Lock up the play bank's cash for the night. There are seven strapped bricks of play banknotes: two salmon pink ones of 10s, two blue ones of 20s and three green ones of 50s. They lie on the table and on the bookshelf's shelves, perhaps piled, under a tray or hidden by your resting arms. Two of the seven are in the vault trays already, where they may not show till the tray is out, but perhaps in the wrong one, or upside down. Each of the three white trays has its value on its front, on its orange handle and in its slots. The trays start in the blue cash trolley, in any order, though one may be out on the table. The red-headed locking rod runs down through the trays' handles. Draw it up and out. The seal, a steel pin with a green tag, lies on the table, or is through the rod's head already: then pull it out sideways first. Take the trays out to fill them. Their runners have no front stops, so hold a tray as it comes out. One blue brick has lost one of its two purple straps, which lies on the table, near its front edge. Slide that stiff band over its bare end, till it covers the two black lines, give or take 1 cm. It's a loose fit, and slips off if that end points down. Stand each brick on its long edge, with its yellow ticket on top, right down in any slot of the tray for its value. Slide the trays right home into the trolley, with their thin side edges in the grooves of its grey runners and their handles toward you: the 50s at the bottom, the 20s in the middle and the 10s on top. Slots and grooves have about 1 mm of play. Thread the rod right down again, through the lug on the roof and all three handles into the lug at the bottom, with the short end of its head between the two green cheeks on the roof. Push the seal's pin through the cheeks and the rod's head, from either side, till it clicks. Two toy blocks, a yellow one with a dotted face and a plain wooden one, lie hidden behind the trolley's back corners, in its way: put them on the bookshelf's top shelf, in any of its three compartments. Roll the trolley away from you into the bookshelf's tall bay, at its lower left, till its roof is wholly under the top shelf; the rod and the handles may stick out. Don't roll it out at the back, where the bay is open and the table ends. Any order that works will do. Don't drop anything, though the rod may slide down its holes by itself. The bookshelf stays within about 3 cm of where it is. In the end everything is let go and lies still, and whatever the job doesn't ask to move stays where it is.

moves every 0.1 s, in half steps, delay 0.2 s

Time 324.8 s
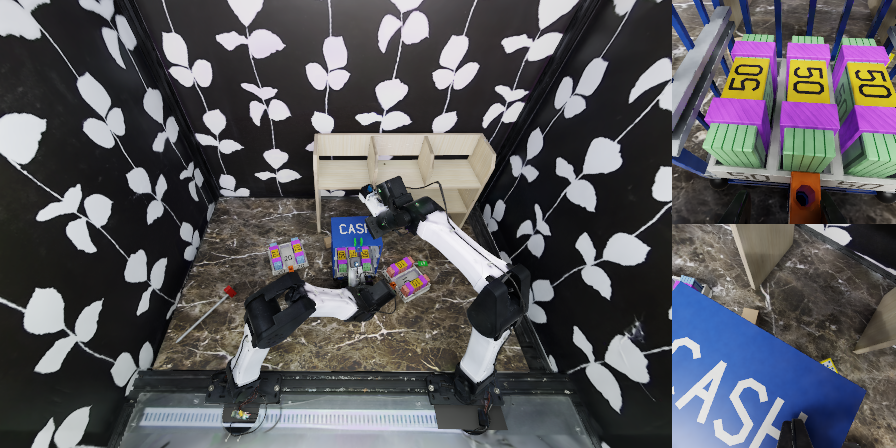C550 R531666392468582548584501554002 L520709365490553584599498513039

R501510493 L524518476490512499500
R501510493 L522518479490512499500
R501510493 L515514487493508499500
R501512493 L498496466494502503500
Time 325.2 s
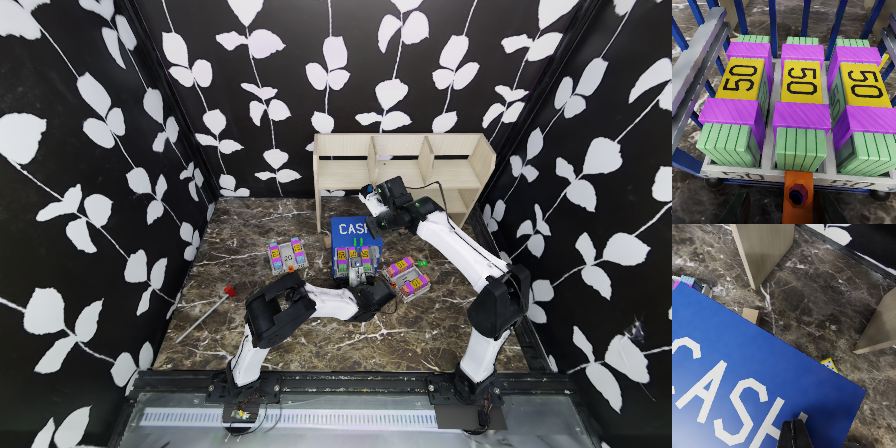C550 R531666392468582548584501554002 L521709365491554584599497512040

R501512493 L486480444495496506500
R501512493 L483476447497494506500
R501510493 L481452461504494498500
R501510493 L483426480511492491500
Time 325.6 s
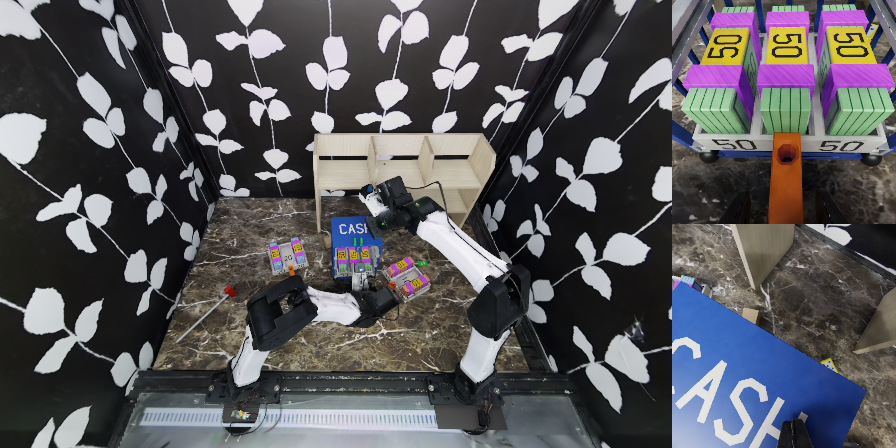C550 R531666392468582548584501554002 L522711359493558581600502508040

R501512493 L470420494515490489500
R501510493 L455430502515488492500
R501510493 L435448509518486495500
R501510493 L421460515520484496500
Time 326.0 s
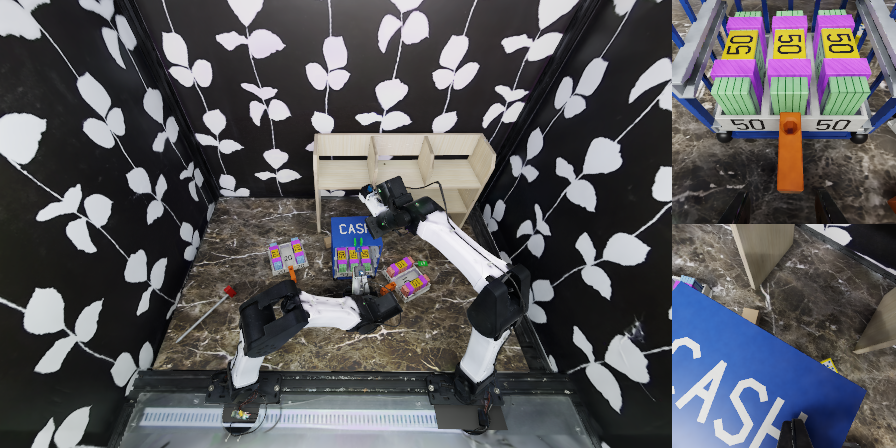C550 R531666392468582548584501554002 L522707355494558581600500508040

R501512493 L411470524525482493500
R501512493 L406470536528480490500
R501512493 L417470535528482487500
R501510493 L422476532526484489500
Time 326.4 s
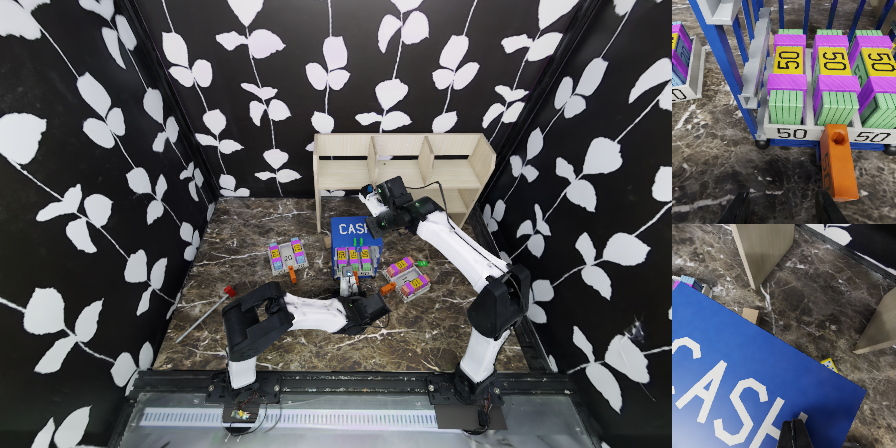C550 R531666392468582548584501554002 L513704354491554584599499511040

R501512493 L425482529525486490500
R501510493 L416490527522484493500
R501510493 L414492527522484496500
R501512493 L415490526524484495500
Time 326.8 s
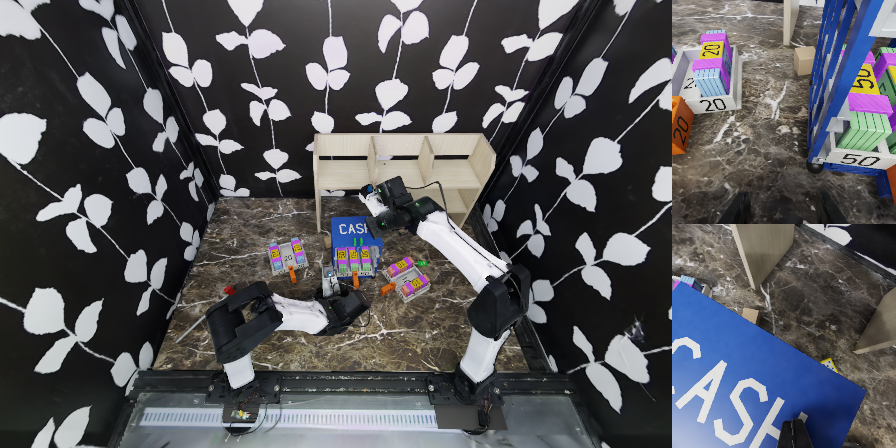C550 R531666392468582548584501554002 L498707358485548587598497518040

R501512493 L439482520521488495500
R501510493 L443480521521488492500
R501510493 L447476522521488492500
R501510493 L449480518519488493500
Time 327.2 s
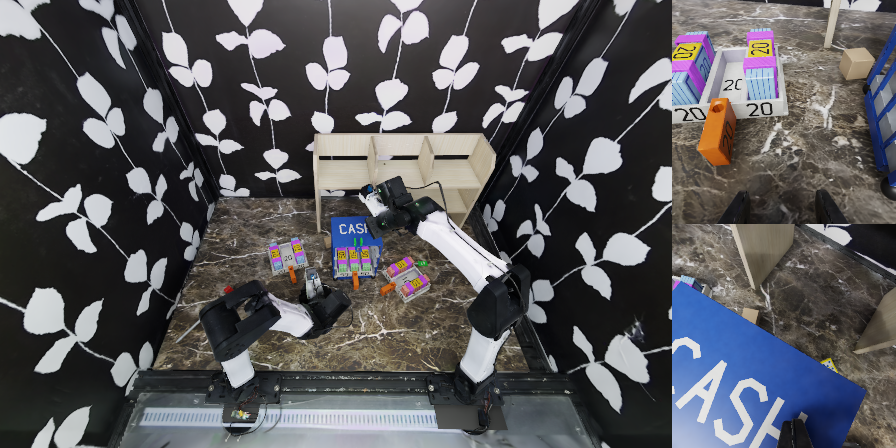C550 R531666392468582548584501554002 L485711360480544588597498524040

R501512493 L455486511515490495500
R501510493 L464488508511490497500
R501510493 L463494505508490500500
R501510493 L463500502504490501500
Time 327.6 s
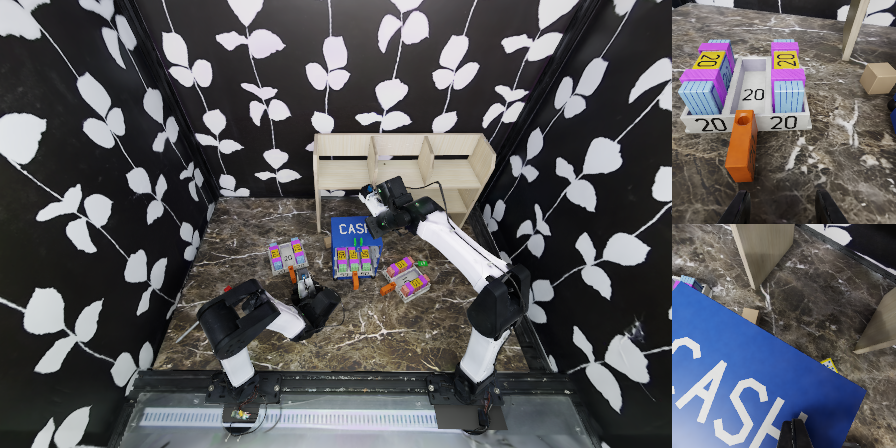C550 R531666392468582548584501554002 L479711362477540589596496527040

R501510493 L466502499503492503500
R501510493 L467504497503492503500
R501510493 L470504497503492503500
R501512493 L470506497503492503500
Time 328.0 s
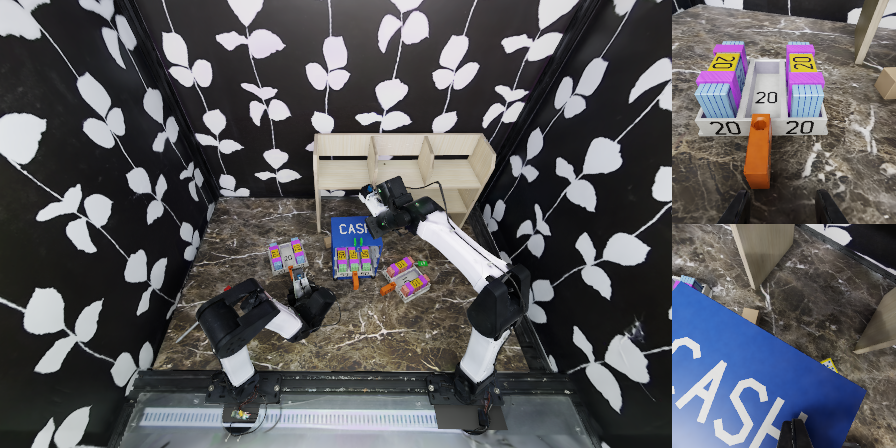C550 R531666392468582548584501554002 L475712363475539589596496529040

R501510493 L470504497503492503500
R501512493 L474502498503494503500
R501510493 L480498498504494501500
R501512493 L484494499503494500500
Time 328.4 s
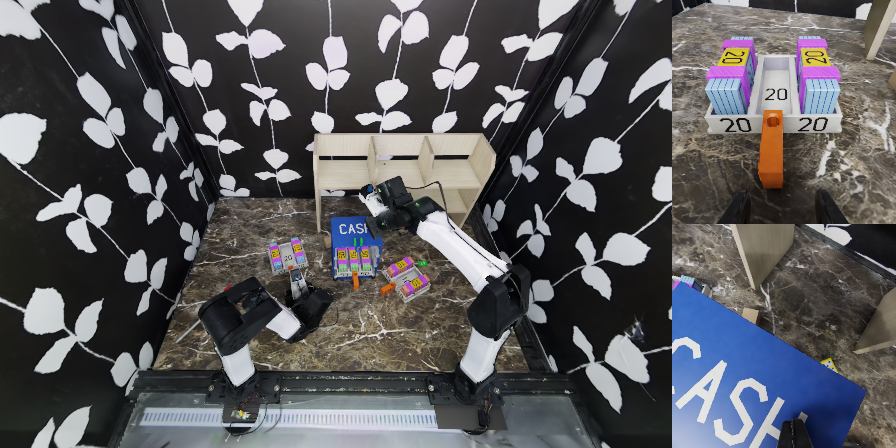C550 R531666392468582548584501554002 L473713362472539588595498531040

R501512493 L486494498503494500500
R501512493 L486494498503494500500
R501510493 L484494499504494498500
R501510493 L487494499504496498500
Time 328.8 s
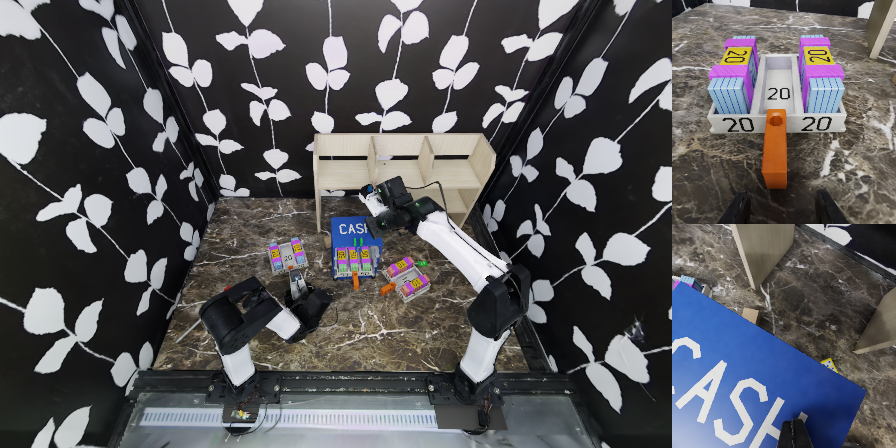C550 R531666392468582548584501554002 L472714362472539588595499531040

R501512493 L490494499
R501512493 L496492502
R501512493 L500490503
R501510493 L500492503
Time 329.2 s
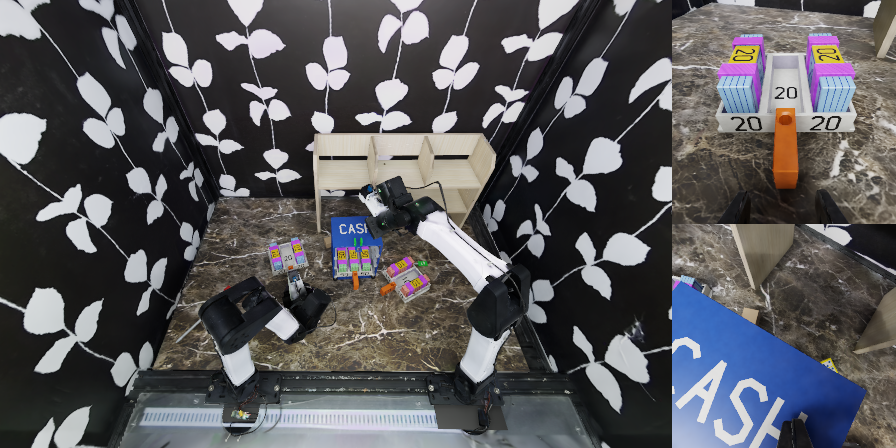C550 R531666392468582548584501554002 L470714362471539587595499532040

R501510493 L500494500
R501510493
R501510493
R501510493
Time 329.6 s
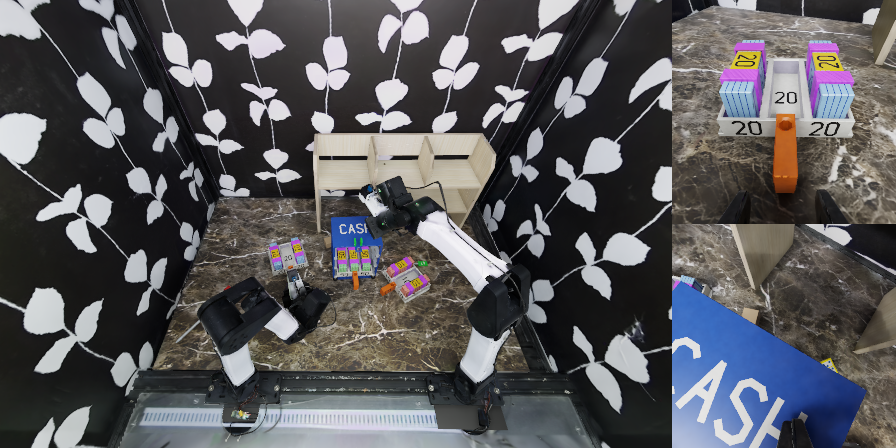C550 R531666392468582548584501554002 L470713362471538588594497533040

R501510493
R501510493 L504502520501504499500
R501512493 L507502534503506497500
R501510493 L510504539504508496500
R501512493 L513514533500510497500
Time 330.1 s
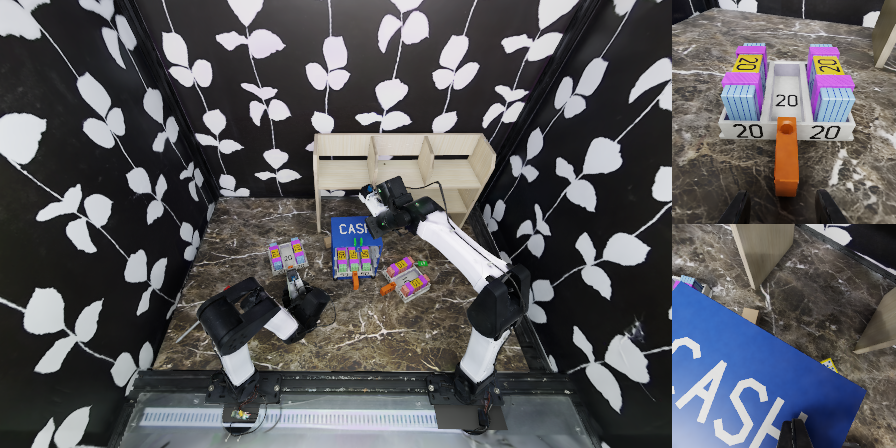C550 R531666392468582548584501554002 L470712363470537588594496533040

R501510493 L513516531499510499500
R501510493 L510516528499508499500
R501512493 L511516526496508499500
R501512493 L515512519497508497500
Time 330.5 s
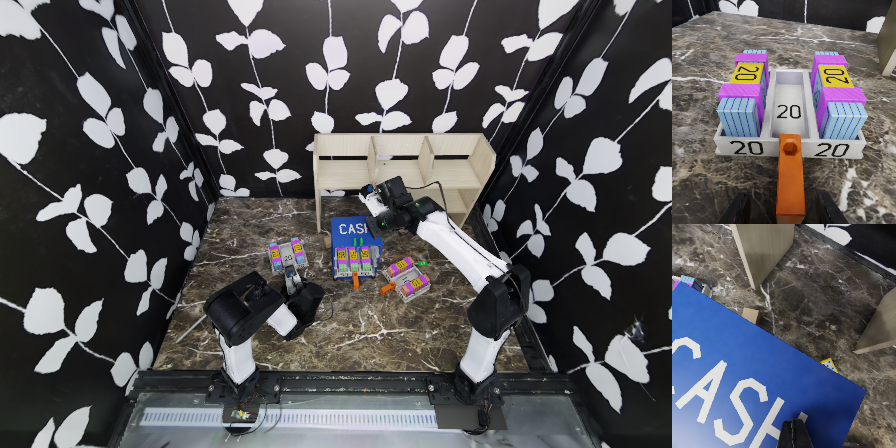C550 R531666392468582548584501554002 L468713367470536588594496533040

R501510493 L514514518497506497500
R501512493 L509518514496504499500
R501512493 L505522515494504500500
R501510493 L506520514494504500500
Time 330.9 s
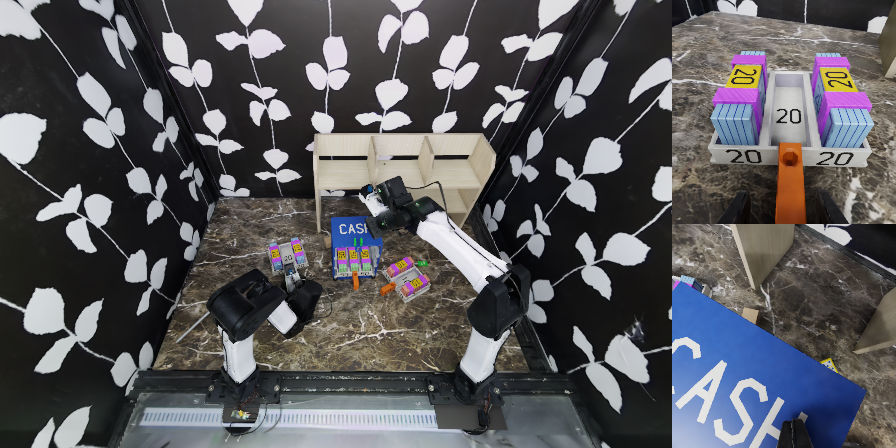C550 R531666392468582548584501554002 L467714369470536588594496533040

R501512493 L509516511496504499500
R501510493 L513514509496506499500
R501510493 L515512508497506497500
R501510493 L515512508497506497500
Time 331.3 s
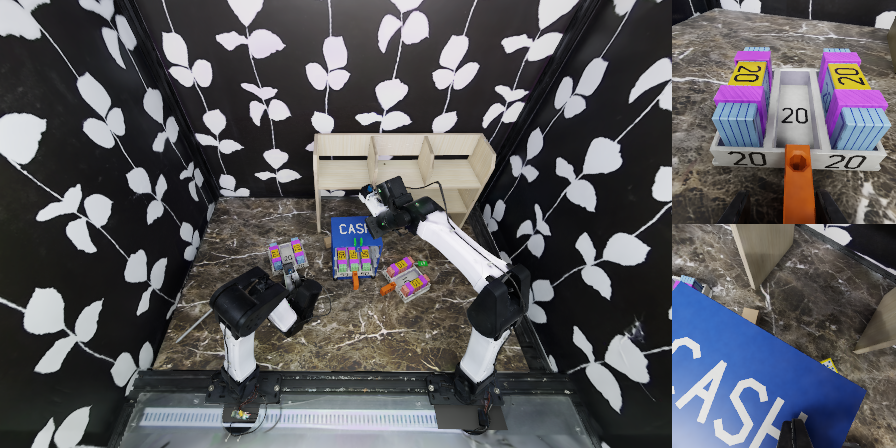C550 R531666392468582548584501554002 L466715370469537588594498535040

R501510493 L515512508497506497500
R501510493 L513512506496506499500
R501510493 L510510507
R501510493 L507506504
R501510493 L504504501
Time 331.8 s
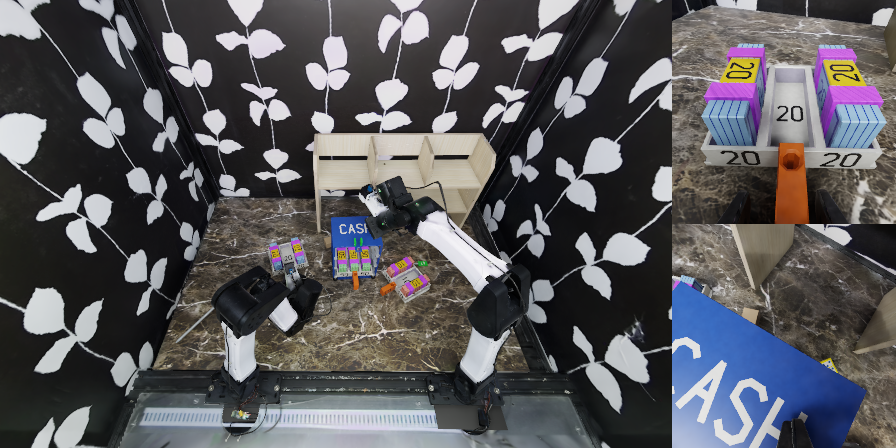C550 R531666392468582548584501554002 L467716371470537588594497533040

R501510493
R501510493
R501510493
R501510493
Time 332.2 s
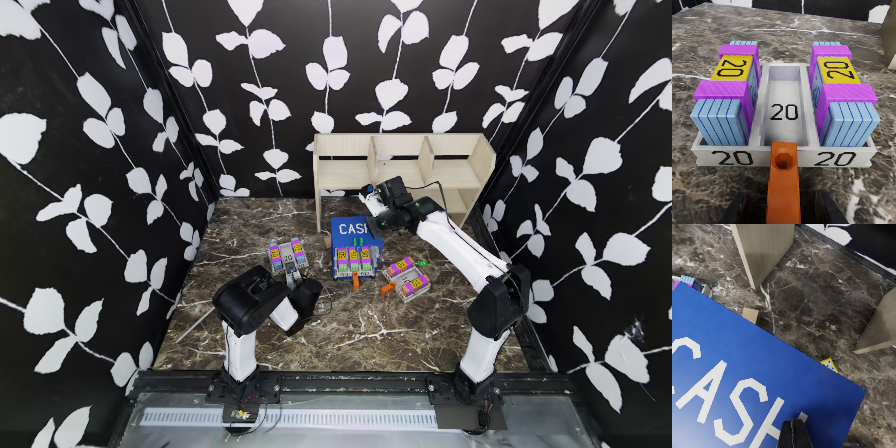C550 R531666392468582548584501554002 L468717371472538588595497532040

R501512493 L499502499500500500460
R501512493 L499502499500500500460
R501510493 L499502499500500500483
R501510493 L499502499500500500485
R501510493 L499502499500500500485
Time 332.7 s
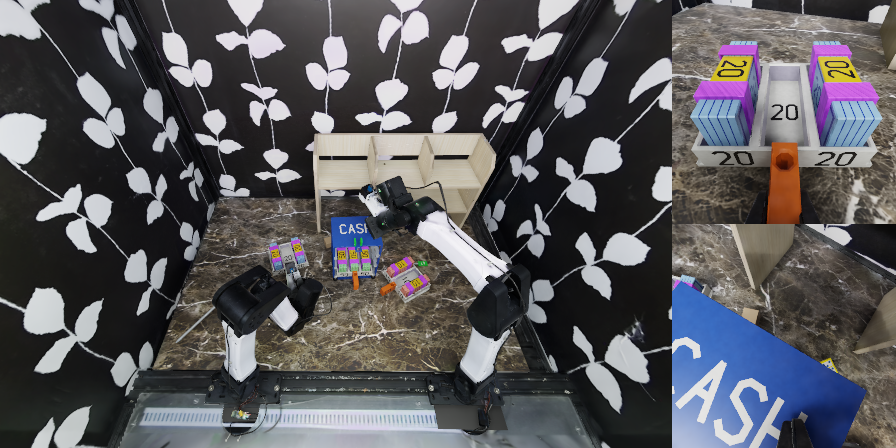C550 R531666392468582548584501554002 L468717371471538588595497532016

R501512493 L499502499500500500485
R501512493
R501512493
R501510493
R501512493
R501510493
R501510493
R501510493
R501512493
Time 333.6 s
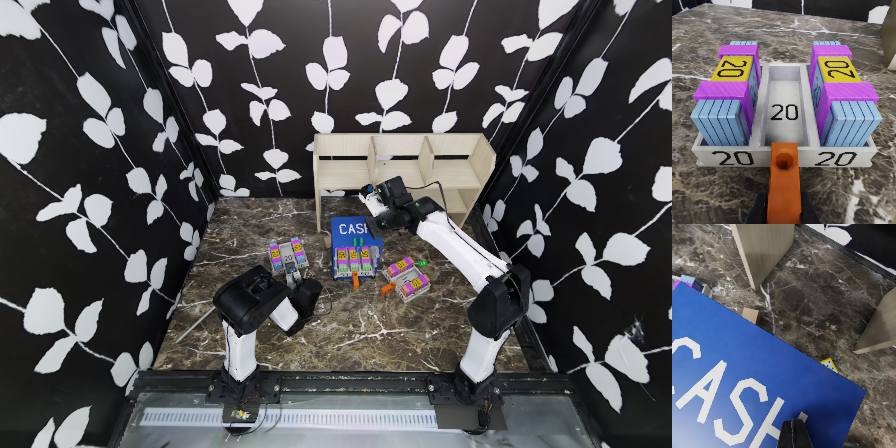C550 R531666392468582548584501554002 L468717371472538588595497532016

R501510493
R501512493
R501512493
R501512493
R501510493
R501510493 L492486485490498508490
R501510493 L484468472484498515490
R501510493 L485450454486496512490
R501510493 L490438442495494509490
R501510493 L497436441503494503490
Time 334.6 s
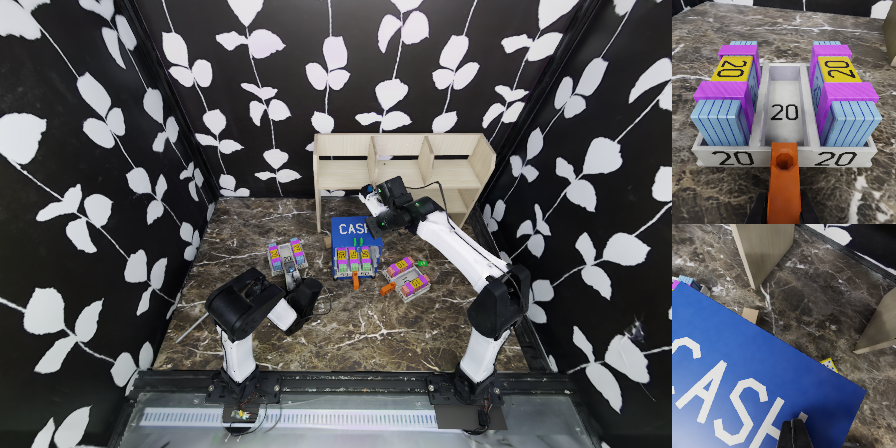C550 R531666392468582548584501554002 L467715369471541586595501532016

R501510493 L496430445510492501490
R501510493 L489428452514490502490
R501510493 L486426455517488502490
R501512493 L485426460517486502490
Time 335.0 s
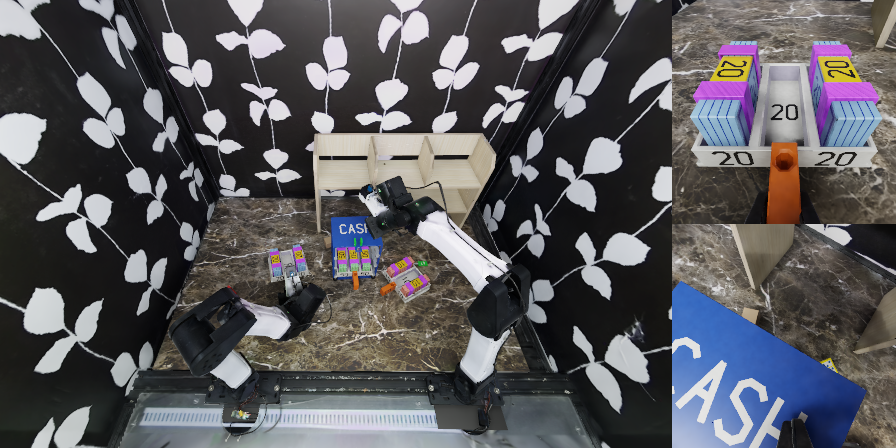C550 R531666392468582548584501554002 L469710360475547585596504526016

R501510493 L485426463518486500490
R501510493 L486422465518486500490
R501510493 L489416471523486499490
R501512493 L493412475524486497490
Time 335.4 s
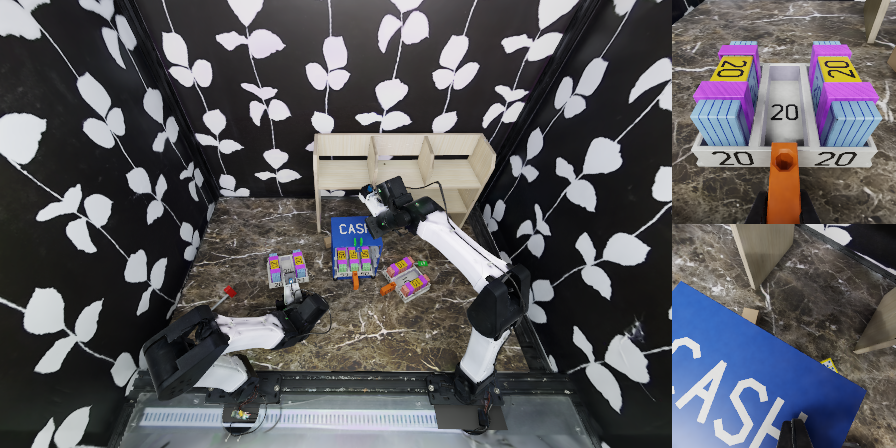C550 R531666392468582548584501554002 L469706352476547585597506525016

R501512493 L492412476525486496490
R501510493 L489414476525486496490
R501510493 L489412476527486497490
R501510493 L489412479527488497490
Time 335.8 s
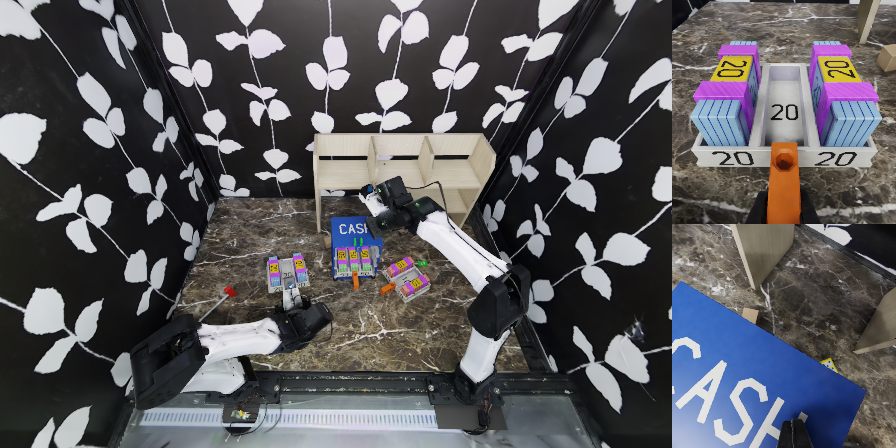C550 R531666392468582548584501554002 L470701346477548585597505524016

R501510493 L489412479527488497490
R501512493 L489412479527490497490
R501510493 L491412481528490499490
R501510493 L495414482528492499490
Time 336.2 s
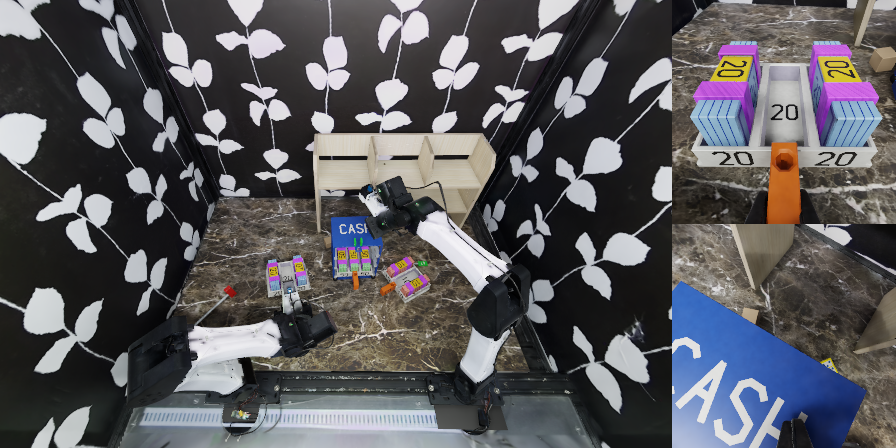C550 R531666392468582548584501554002 L471696340477549584597503525016

R501510493 L498416482527494500490
R501510493 L503418481528496501490
R501510493 L506416481528498501490
R501510493 L520418481528502501490
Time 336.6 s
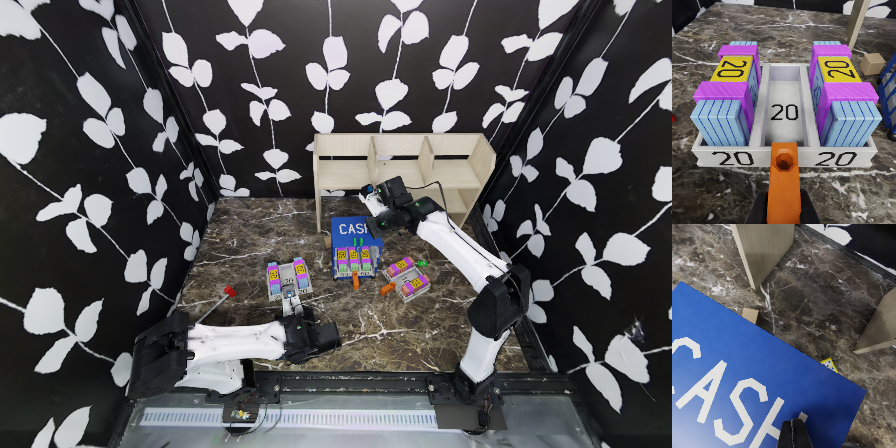C550 R531666392468582548584501554002 L473692335478549584597500526016

R501510493 L532418480527506500490
R501512493 L550424483527512503490
R501510493 L563430487524516503490
R501510493 L572436489523518505490
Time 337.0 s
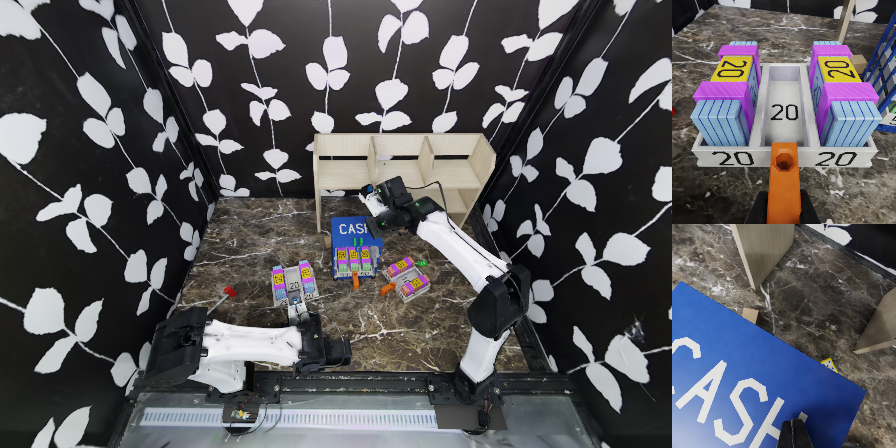C550 R531666392468582548584501554002 L480688329480548585597497525016

R501510493 L552440496523516505490
R501510493 L557446500523516505490
R501510493 L564452504523518505490
R501512493 L584454503523522505490
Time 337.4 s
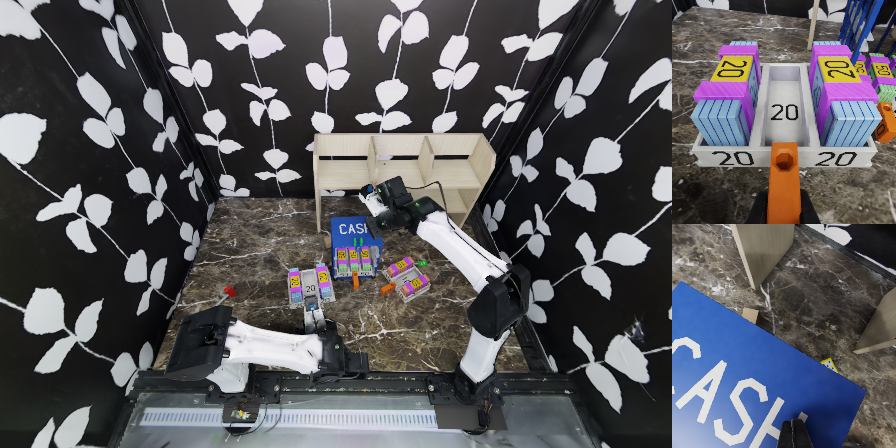C550 R531666392468582548584501554002 L491686325485547587598496519016

R501510493 L575452503523522502490
R501510493 L580450504523522502490
R501512493 L584448506526522502490
R501510493 L596450504526522502490
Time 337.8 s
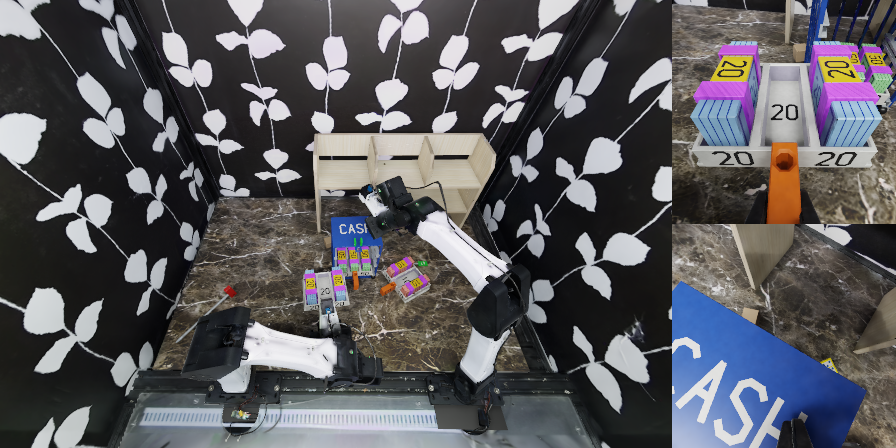C550 R531666392468582548584501554002 L500688324490548587599496513016

R501512493 L581448503526520502490
R501510493 L581448503527520500490
R501510493 L584448503527520497490
R501510493 L587448503528518496490
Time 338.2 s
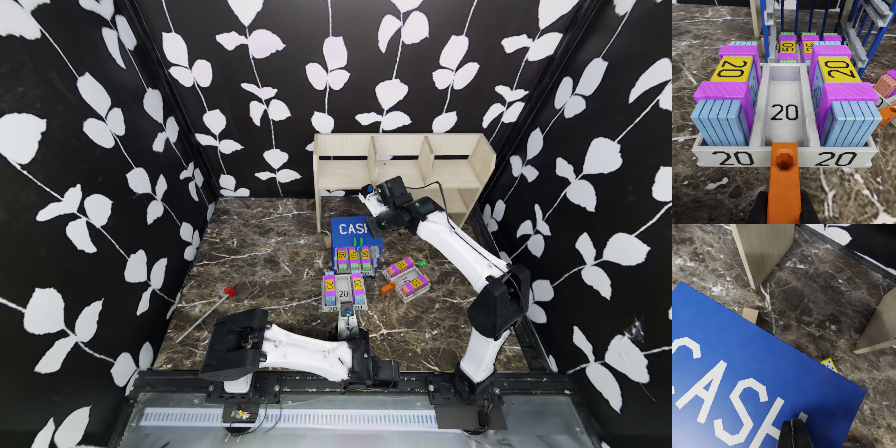C550 R531666392468582548584501554002 L513689323498549587600496504016

R501512493 L567456504528522490490
R501512493 L543464506529526486490
R501512493 L502476510529524489490
R501512493 L479472511525518490490
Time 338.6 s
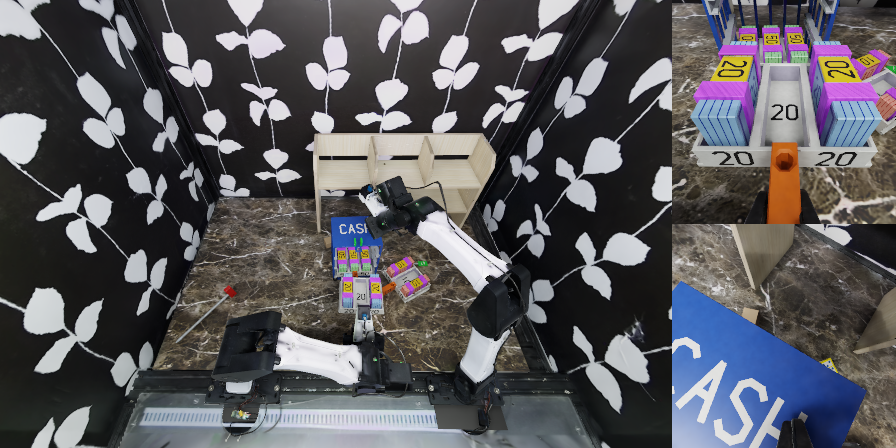C550 R531666392468582548584501554002 L524693321508548587600495494016

R501510493 L485456511525512487490
R501510493 L494454516522504488490
R501510493 L497458519521498492490
R501512493 L498458517519496493490
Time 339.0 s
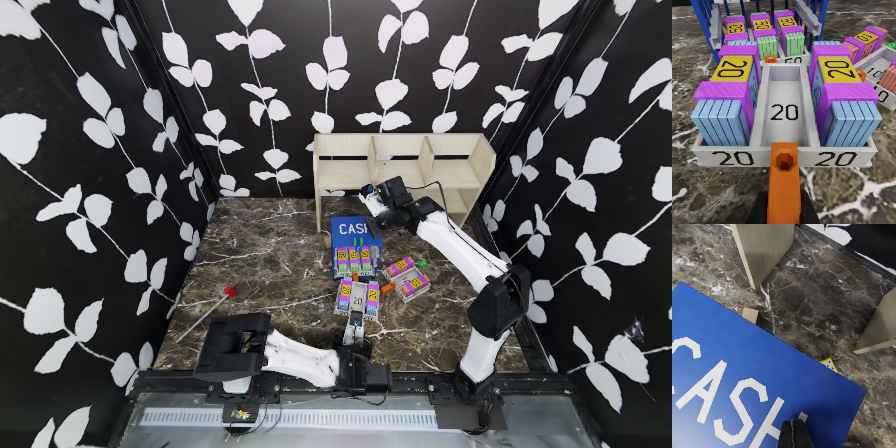C550 R531666392468582548584501554002 L519699321517547587598499482016

R501510493 L503458524519492493490
R501510493 L504458528519490493490
R501512493 L506460529520488496490
R501510493 L509460535518486495490
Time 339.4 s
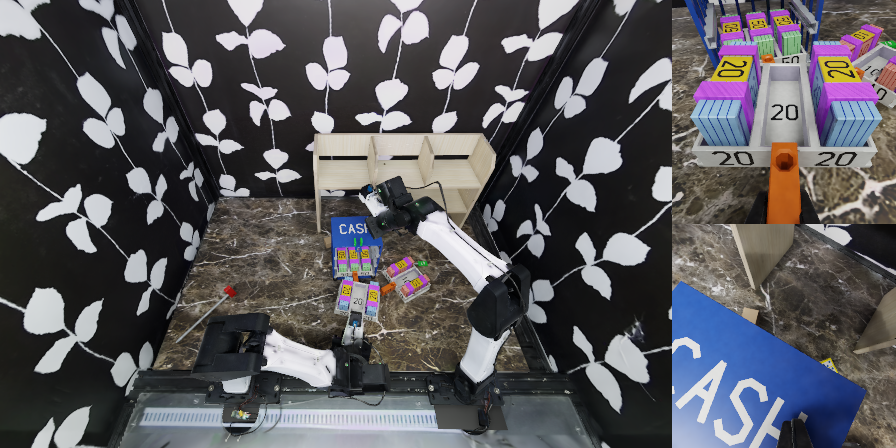C550 R531666392468582548584501554002 L519700321518546587598499480016

R501512493 L510458539519484493490
R501510493 L511456542517484491490
R503510494 L511454542517484491490
R504510496 L508454536517486491490
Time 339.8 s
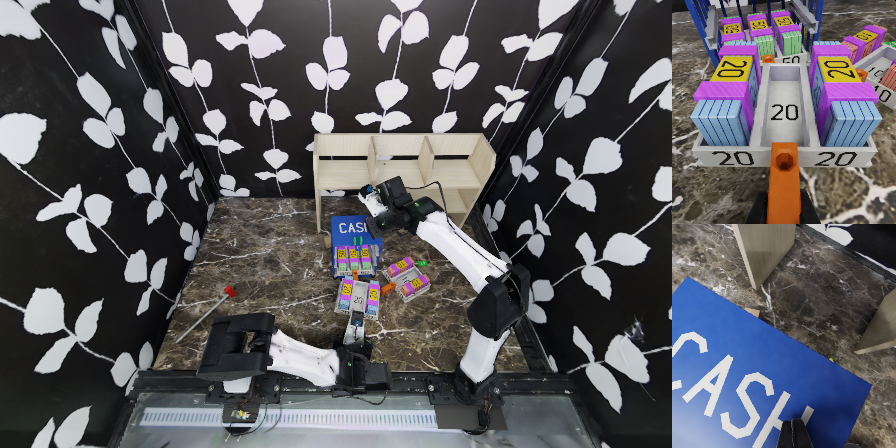C550 R531666392468582547584501554002 L519701323516545588598501482016

R504510496 L506454532517488491490
R507510495 L506454529517488491490
R507510495 L504454528517490491490
R507510495 L504454528517490491490
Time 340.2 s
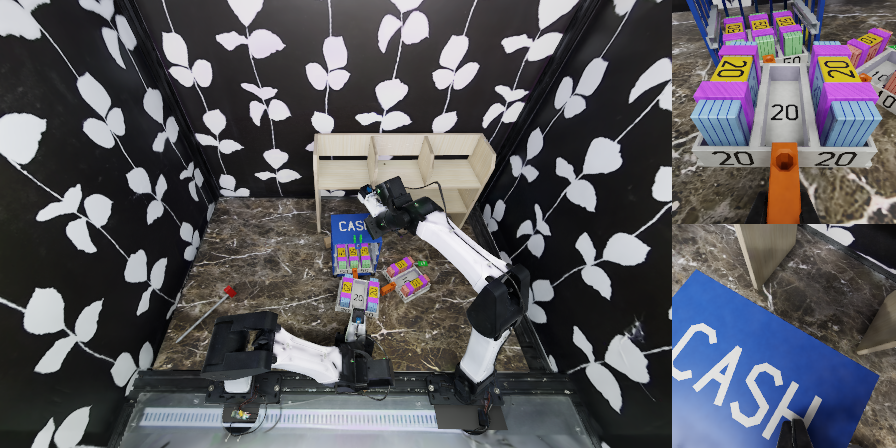C550 R530666391468582547584502554002 L520701324514545588599501484016

R507510495 L504454528517490491490
R507510495 L506454527517488491490
R507510495 L506454527517488491490
R507510495 L506454527517488491490
R507510495 L506454527515490489490
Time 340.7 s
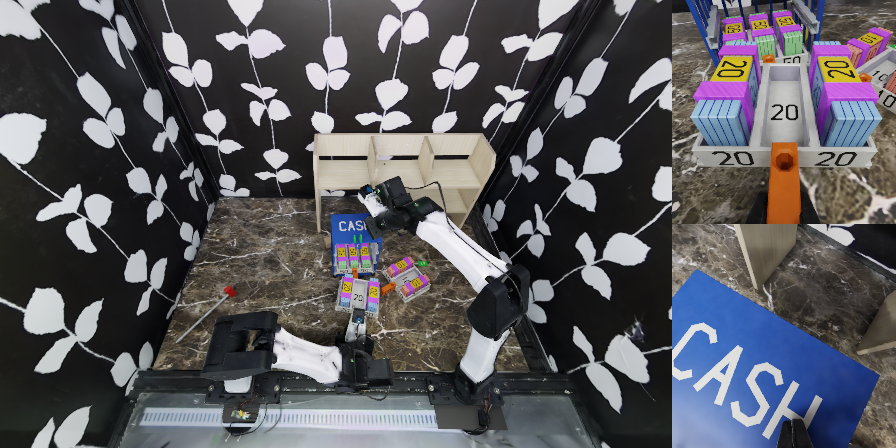C550 R530666391468582547584502554002 L520701324514545588599501483016

R507510495 L506454527515490489490
R507510495 L506454527516488488490
R507510495 L504454528516488488490
R507510495 L500500500500500500490
R507510495
R507510495
R507510495 L500484506507498498490
